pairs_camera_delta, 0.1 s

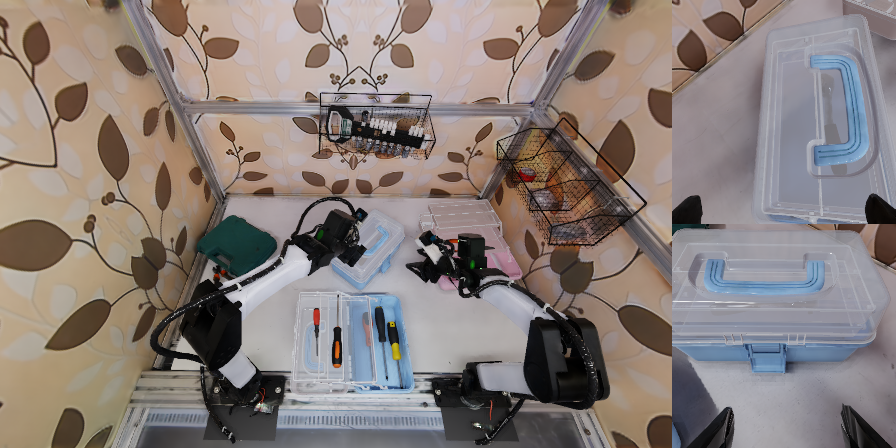R 252 111 879, -62 -9 78, 66 -59 46, 62. L 35 47 846, 34 -8 94, 75 62 -22, 92. Camera 882, 0 -64 -77

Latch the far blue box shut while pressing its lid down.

R: position x=+0 y=+18 z=+5 rotation rx=-2.8 ry=-0.2 rz=-0.5 grip=+1 | L: position x=+5 y=-3 z=+27 rotation rx=-8.4 ry=+8.0 rz=-4.8 grip=+1
